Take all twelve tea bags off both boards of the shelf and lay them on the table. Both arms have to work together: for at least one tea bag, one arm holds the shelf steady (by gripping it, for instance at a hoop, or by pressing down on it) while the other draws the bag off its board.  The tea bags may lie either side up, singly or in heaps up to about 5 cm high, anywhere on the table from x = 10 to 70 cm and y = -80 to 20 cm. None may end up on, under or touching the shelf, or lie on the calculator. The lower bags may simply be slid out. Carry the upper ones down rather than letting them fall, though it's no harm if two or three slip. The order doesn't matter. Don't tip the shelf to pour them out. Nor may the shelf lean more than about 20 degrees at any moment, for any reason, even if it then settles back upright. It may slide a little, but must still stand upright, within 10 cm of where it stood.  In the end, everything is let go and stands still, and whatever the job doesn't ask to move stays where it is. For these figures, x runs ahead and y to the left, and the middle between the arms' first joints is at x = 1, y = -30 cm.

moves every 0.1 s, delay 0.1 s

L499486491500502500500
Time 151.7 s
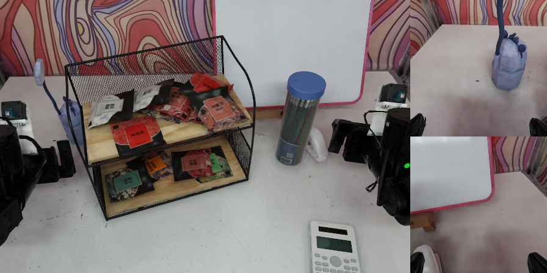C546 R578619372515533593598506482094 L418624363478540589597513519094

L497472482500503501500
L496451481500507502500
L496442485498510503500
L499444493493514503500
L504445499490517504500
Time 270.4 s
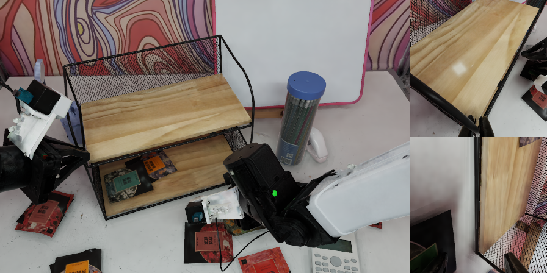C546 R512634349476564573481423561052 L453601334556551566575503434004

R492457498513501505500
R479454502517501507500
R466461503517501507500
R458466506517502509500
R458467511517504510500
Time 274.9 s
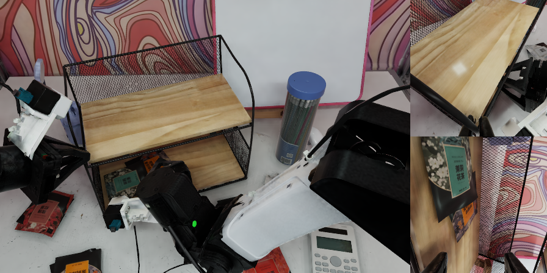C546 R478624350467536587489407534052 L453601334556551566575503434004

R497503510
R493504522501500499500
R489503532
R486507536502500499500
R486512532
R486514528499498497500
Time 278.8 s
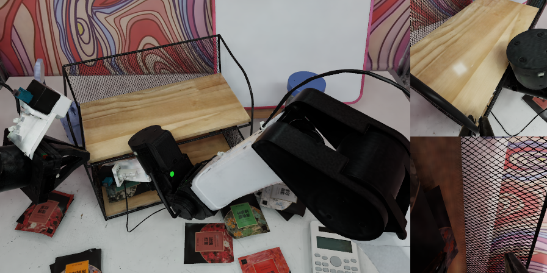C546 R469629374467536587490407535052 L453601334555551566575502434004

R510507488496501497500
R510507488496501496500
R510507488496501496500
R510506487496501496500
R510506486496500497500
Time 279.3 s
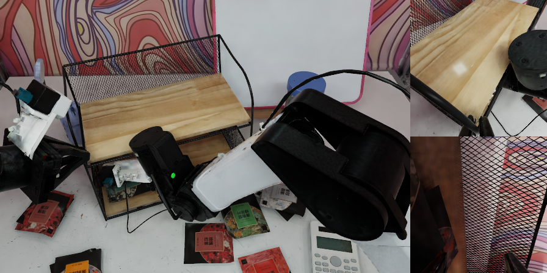C546 R469629374467535587490406534052 L453601334555551566575502434004

R510506486496500497500
R510506485496500497500
R509506485496500496500
R509506485496500496500
R509506485496500496500
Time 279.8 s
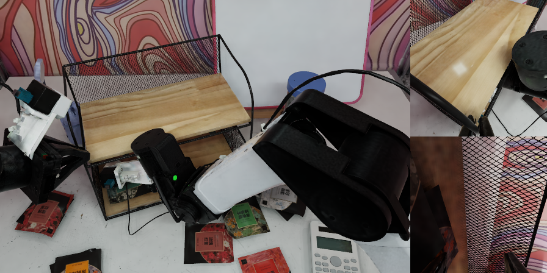C546 R470629373467535588491406534052 L453601334555551566575502434004

R508506485496500496500
R508506484496500497500
R508506484496499497500
R508506484495499497500
R507506484495499497500
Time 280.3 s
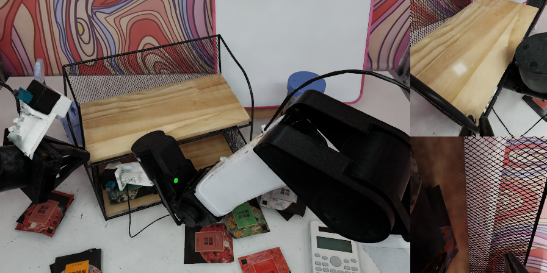C546 R471629372468535588491406533052 L453601334556551566575503434004

R507506484495499497500
R507506483495499496500
R507506483496499496500
R506506483496499497500
R506506483496499497500
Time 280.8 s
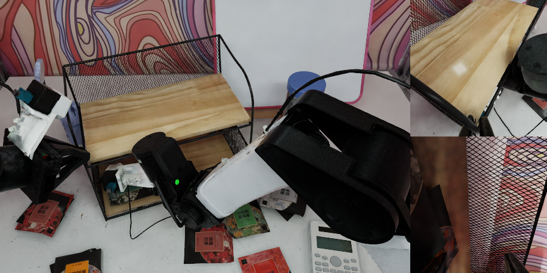C546 R471629371468535588491406534052 L453601334556551566575503434004

R506506483495498497500
R506506483495498497500
R506506482495498497500
R505506482495498497500
R505506482495498497500
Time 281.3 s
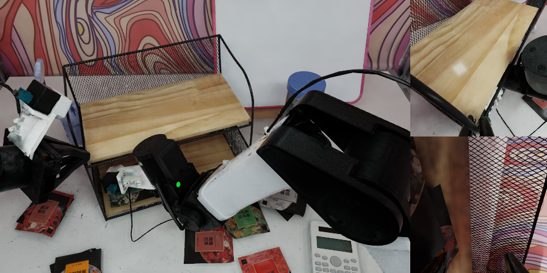C546 R472629370469535588490406534052 L453601334556551566575503434004

R505506483496498497500
R505506482496498497500
R505505482496498497500
R505505482495498497500
R505506482495498497500
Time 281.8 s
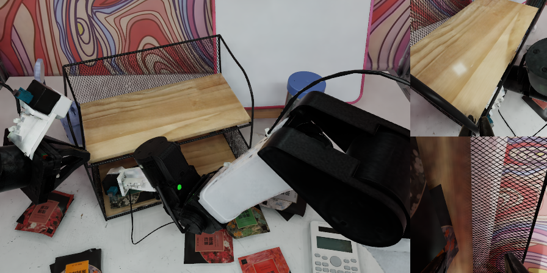C546 R473629369469535589490406533052 L453601334556551566575503434004

R504506482495498497500
R504506482495498497500
R504502482496498497500
R505498482496498498500
R505494482497498498500
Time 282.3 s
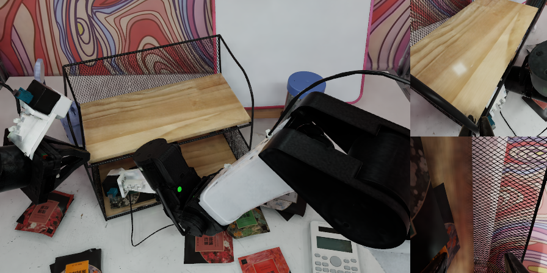C546 R473629368470535589490406534052 L453601334556551566575503434004

R504490483499498499500
R503486485501498500500
R502482486502498501500
R501482489502498501500
R501482491502498501500
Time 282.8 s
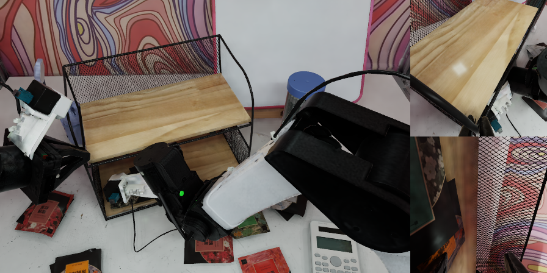C546 R474629365470536588488407534052 L453601334556551566575503434004

R500482492502498502500
R500482492502498502500
R500482492502498502500
R499482493502498502500
R498483495502498503500
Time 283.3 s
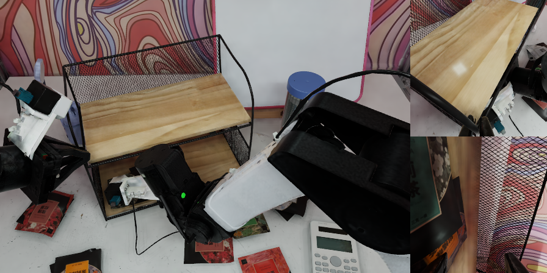C546 R475629364470537588487407534052 L453601334556551566575503434004

R496483498503499504500
R496483501503500504500
R495484502503500504500
R496487503502500504500
R497491503502500503500
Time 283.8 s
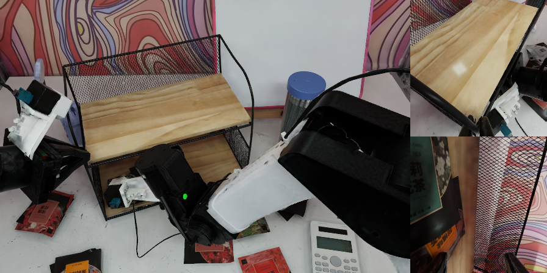C546 R475627362469536588486407534052 L453601334556551566575503434004

R497494503502500503500
R498495503
R498496502
R499498502
hold
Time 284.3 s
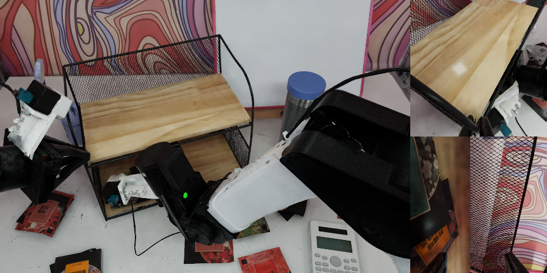C546 R474625363468534588488406532052 L453601334556551566575503434004

hold
hold
hold
R494501500499493500500
R488501500499485500500
R483501499500479500500
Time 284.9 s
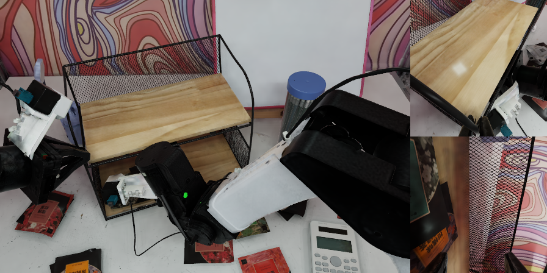C546 R473625362464534587488406532052 L453601334556551565575503434004

R482501499500476500500
R480502498499474500500
R478505495498473500500
R473505495496474503500
R471504496494476504500
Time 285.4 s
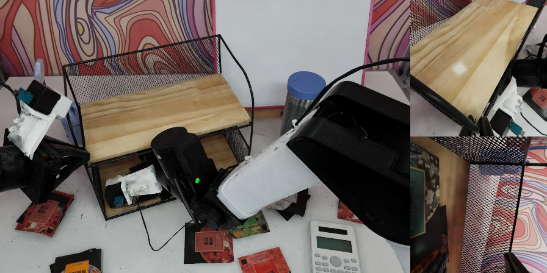C546 R467624363442535574481406529052 L453601334556551565575503434004

R474505497494481504500
R480511498494485502500
R485513500495489502500
R489512501496493501500
R494516501496496500500
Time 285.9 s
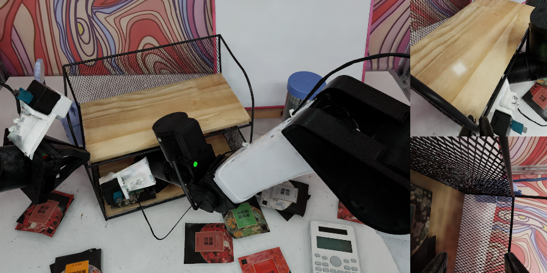C546 R459623364427534560481406529052 L453601334556551566575503434004

R498519500497498499500
R499521500497498499500
R501524500497499499500
R501526500497500498500
R502525500497500498500
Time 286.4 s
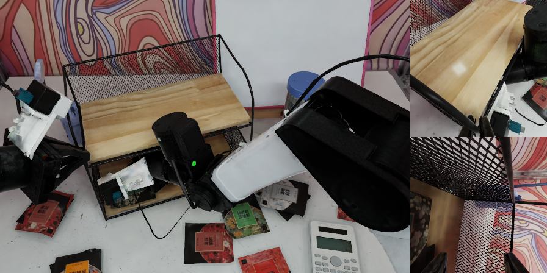C546 R457624364425533558481406529052 L453601334556551566575503434004

R502523500497500498500
R502520500497500498500
R502519500497500498500
R502519500497500498500
R503519499497500498500
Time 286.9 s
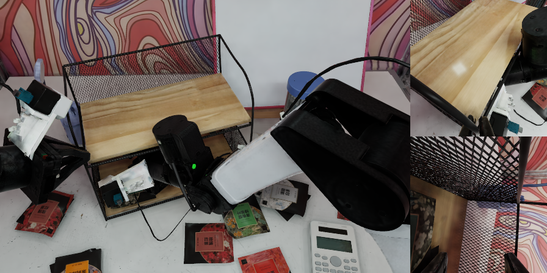C546 R457625364425533557481406529052 L453601334556551566575503434004

R503517499497500498500
R502510500
R502508500
R502508499
R502507499
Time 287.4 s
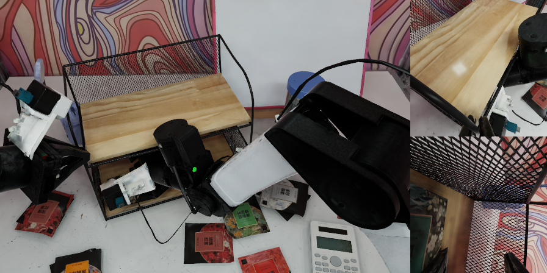C546 R457628364425533557481406530052 L453601334556551565575503434004

R502507499
R502507499
R502507499
R502507499
R502507499
R502506499
R502506499
R503507496500500499500
R504507493500500500500
R505508489499500498500
R505509485497499496500
R504511480493498490500
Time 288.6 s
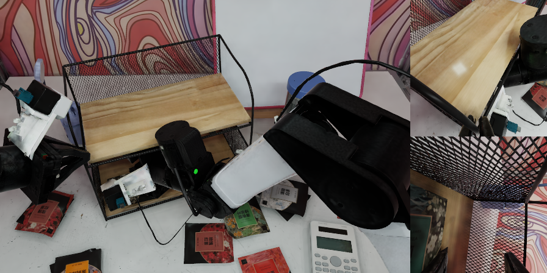C546 R457628364424532557482406529052 L453601334556551566575503434004

R505514477489497485500
R505514469485495479500
R504516464483493475500
R506516455486491478500
R508515447489490482500
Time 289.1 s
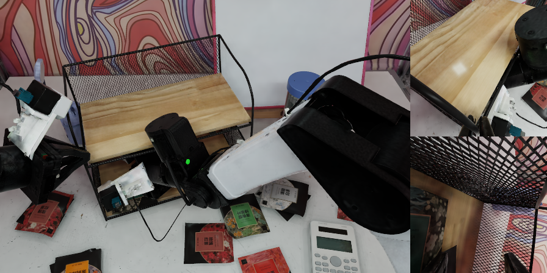C546 R457629361429546553471412538052 L453601334556551565575503434004

R510515444492489486500
R510516445493490488500
R512516453494492490500
R513518459494494491500
R512520466495495492500
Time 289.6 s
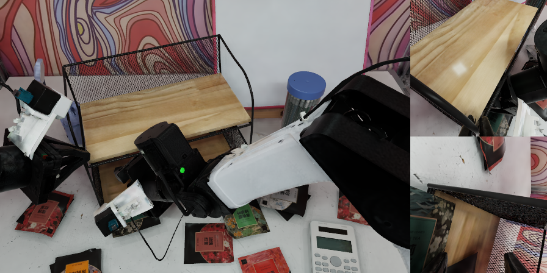C546 R458630348430555545460417540052 L453601334556551565575503434004

R511522471495496492500
R511520472495496493500
R512520468495496493500
R514520464494496493500
R515521460494496492500
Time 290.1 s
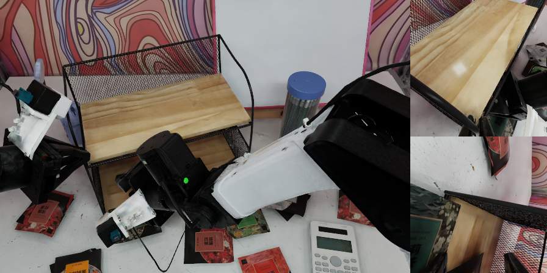C546 R459631345430555546460417538052 L453601334556551565575503434004

R515518461493496492500
R514511465494496493500
R509495473496497496500
R509489476496497496500
R507479480498497499500
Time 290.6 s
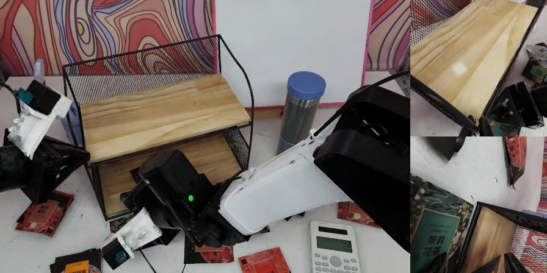C546 R462634337432560542455421541051 L453601334556551565575503434004

R506469484500498503500
R505460489504500507500
R503450495507502511500
R505453504510509511500
R509459512513516511500
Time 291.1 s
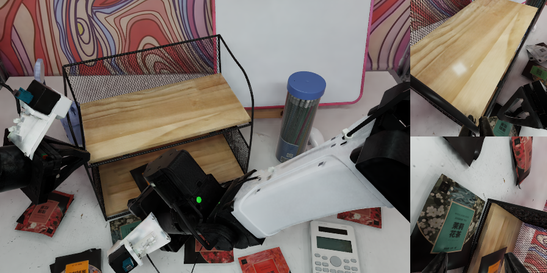C546 R467632333435563541453423544052 L453601334556551565575503434004

R512466517514522510500
R515469520515525510500
R515466524516526511500
R516464526517527512500
R516466526517527512500
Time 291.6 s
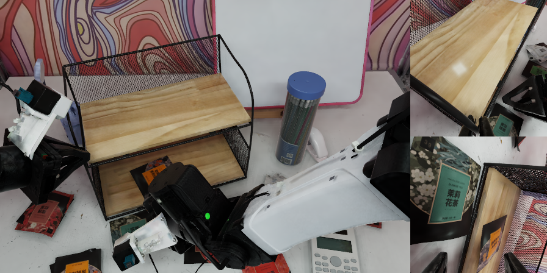C546 R475631337448558563464418545052 L453601334556551565575503434004

R514469524516526512500
R509474518513520510500
R503479517511513509500
R497479516510507509500
R492478515510503510500
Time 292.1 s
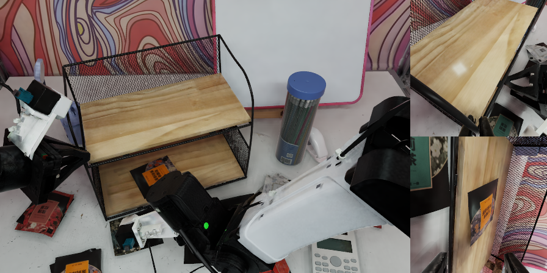C546 R481629344464549580476413542052 L453601334556551565575503434004

R489476514509501510500
R488474515509501510500
R488472516509501510500
R486472516509500510500
R486471514509500510500
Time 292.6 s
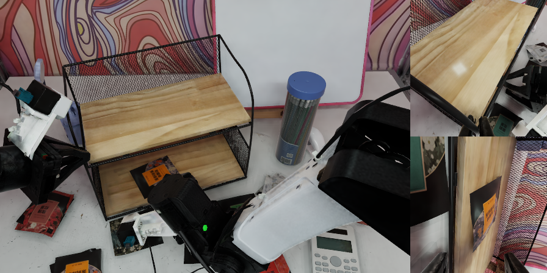C546 R481632347465546581478411541052 L453601334556551565575503434004

R487471511509499509500
R488471508508499508500
R488470507508499508500
R489470507507499508500
R489471506507499508500
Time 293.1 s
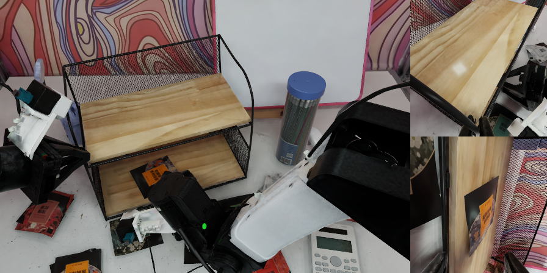C546 R480632348464544582479410539052 L453601334556551565575503434004

R489471506507499508500
R490473505506499508500
R493477504505500506500
R496483502503500505500
R498487501502500503500
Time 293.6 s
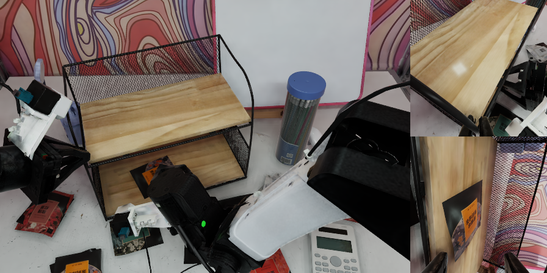C546 R478628350462539584483408535052 L453601334556551565575503434004

R499490501
R500495500
hold
R501502499
R501502500
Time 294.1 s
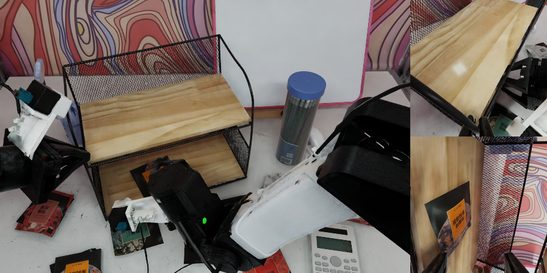C546 R477624350461536584485407533052 L453601334556551565575503434004

R501502500
R501502499
R501502500
R501502500
R501502500
R501502500
R501502500
R501502499
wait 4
R495501511500499500500
R489501522501499501500
R484502532502498501500
R482510534501497500500
R483517529500495498500
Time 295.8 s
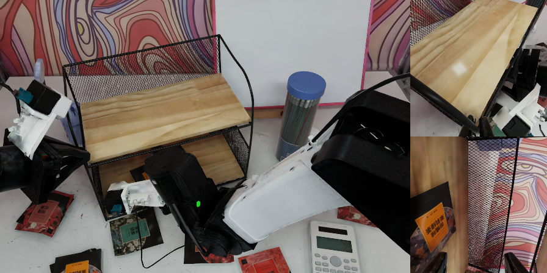C546 R475621358461533586489406531052 L453601334556551565575503434004

R482517526499495498500
R482512526499495498500
R483510525499495498500
R487510518498496498500
R490518513497496497500
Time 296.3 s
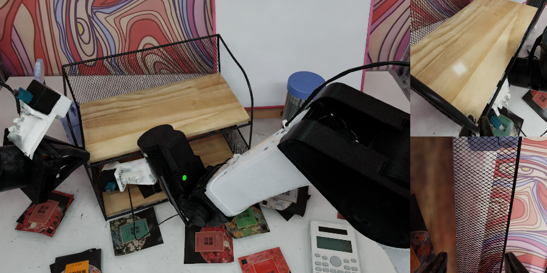C546 R470622369459532585488405530052 L453601334556551566575503434004

R491519510497496498500
R491520509498497498500
R494523506498497498500
R495525504498497497500
R497525502498497497500
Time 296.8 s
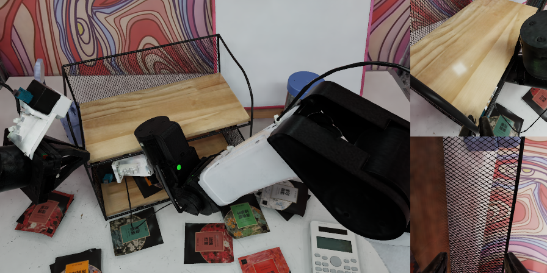C546 R467623374459533585488406530052 L453601334556551566575503434004

R497524501498498498500
R497523500
R497522500
R496518500
R496515500
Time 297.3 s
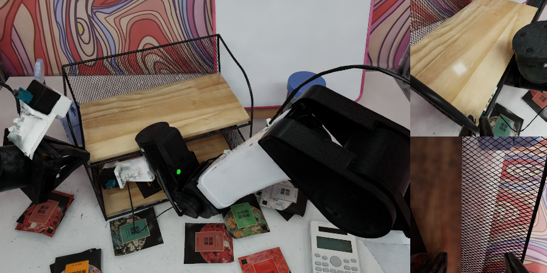C546 R468628374459535584485406532052 L453601334556551566575503434004

R496512500
R496512500
R496512500
R496512500
R497511500
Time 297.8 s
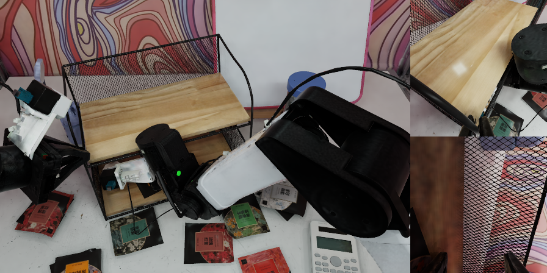C546 R467629374459535584485406532052 L453601334556551566575503434004

R498507500
R500508500
R501508500
R502509500
R503509500498500497500
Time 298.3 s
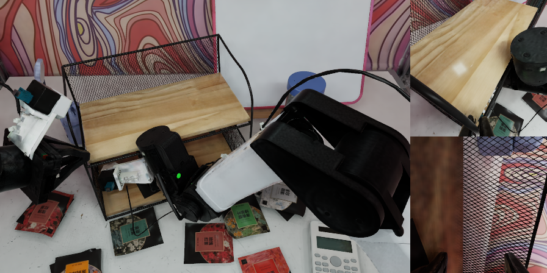C546 R466629374457533584487406530052 L453601334556551566575502434004

R503508499498500497500
R503508499498500497500
R503508499498500497500
R504509496495500495500
R505510493492500494500
R507509488486500491500
R508508484482500489500
R512509476480500489500 L502500499
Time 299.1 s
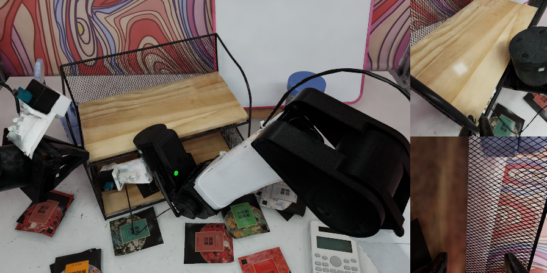C546 R466630374458538582484407534052 L452601334555551566576503435004

R514509470480500490500 L502501498
R515509461484498492500 L502500498
R513508454487496493500 L502500498
R512508449490493495500 L502500499
R509507446492491496500
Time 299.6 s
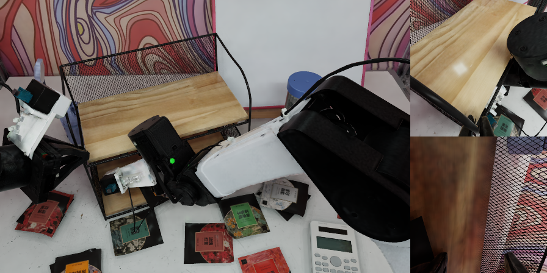C546 R470631367462554575476416548052 L452601334555551566576503435004

R507507445493490497500
R506507446493490497500
R505508452493491497500
R506509456493493497500
R506512463494495497500
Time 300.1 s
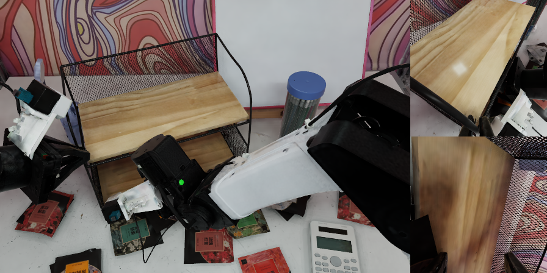C546 R471631354458557570470418549052 L453601334556551566575503434004

R507514467494496498500
R507516470495497498500
R508518470494497498500
R509518467494497497500
R511518463493496496500
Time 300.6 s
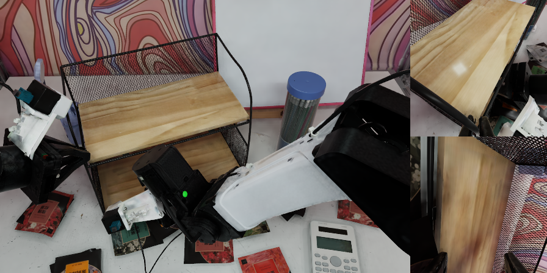C546 R472631351457556571471417547052 L453601334556551566575503434004

R512518460493496496500
R512513462494497496500
R511504467494497497500
R510499470494497497500
R510492474495498497500
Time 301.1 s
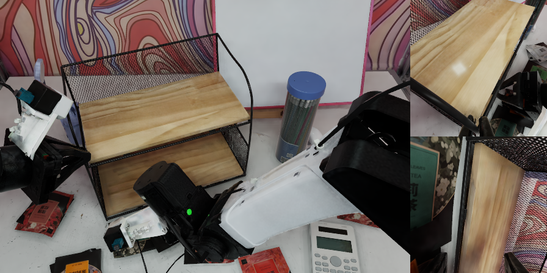C546 R473634344457558569469418549051 L453601334556551565575503434004

R509486477496498498500
R507475481500498501500
R505464484504499505500
R507452485506499508500
R508443485507499510500
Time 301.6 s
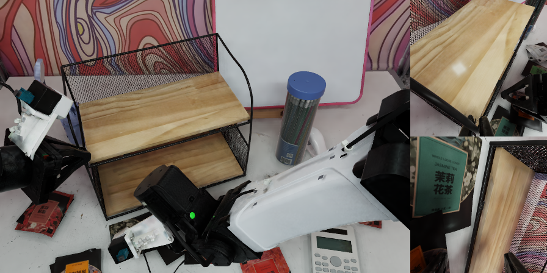C546 R477632338459563566464422552052 L453601334556551565575503434004

R516440482507500509500
R522441479506500507500
R517457483505500505500
R510472489504500504500
R505485494503501503500
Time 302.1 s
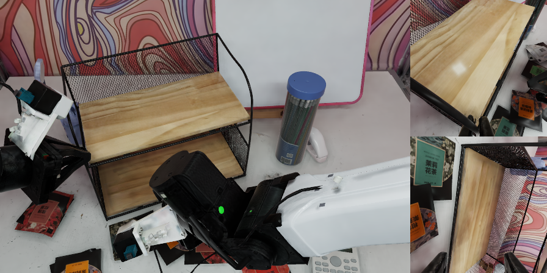C546 R482616333455558568468418548052 L453601334556551565575503434004

R504490494502501503500
R502488495503500504500
R500487495503500505500
R499485497503500506500
R497482500503501506500
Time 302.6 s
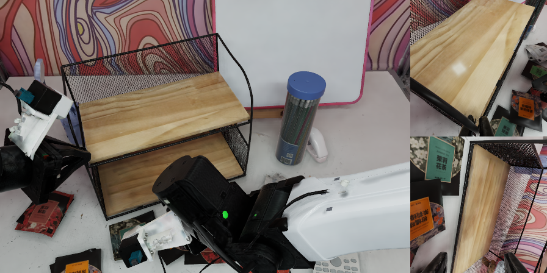C546 R484617331456559567465420548052 L453601334556551565575503434004

R496485502503501506500
R497493501501501503500
R498499500
hold
hold
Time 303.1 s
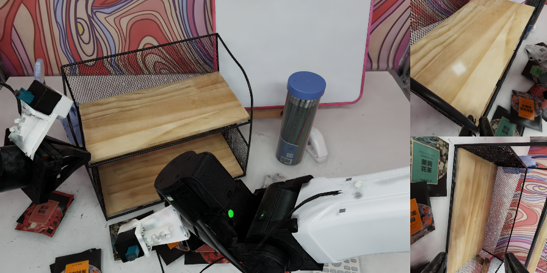C546 R483613331454555570470416546052 L453601334556551565575503434004

L499500500499499500540
L499500500499499500540
L500500499498499499534
L500498498498499497508
L496491493498499497500
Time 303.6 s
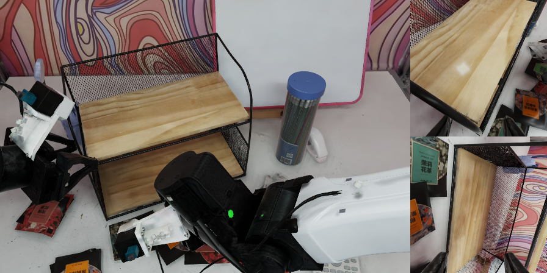C546 R483613331454555570470416546052 L452602335555552566574506433048

L491484487498499497500
L488476481498500497500
L487472477498501497500
L488475474496502498500
L489480472495503498500
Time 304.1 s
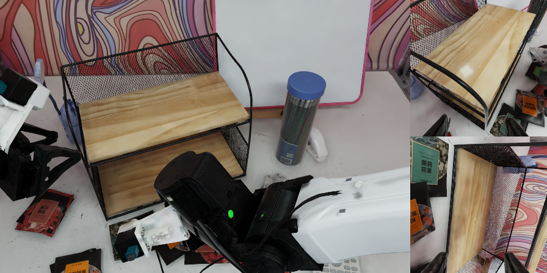C546 R483613331454555570470416546052 L447593332553549569577508436050

L495490476494504498500
L501499481494504497500
L506504486494504497500
L505504490495503497500
L504501493497502497500
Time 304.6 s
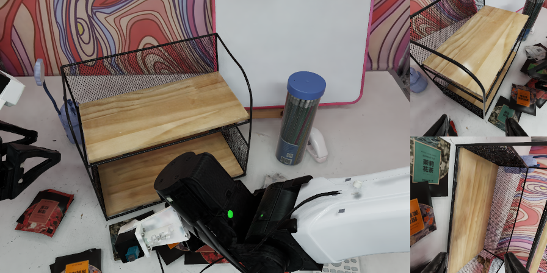C546 R483613331454556569470417547052 L444589327553551567576506435050

L504500494497502497500
L503499495498501498500
L501499497
L500498499
hold
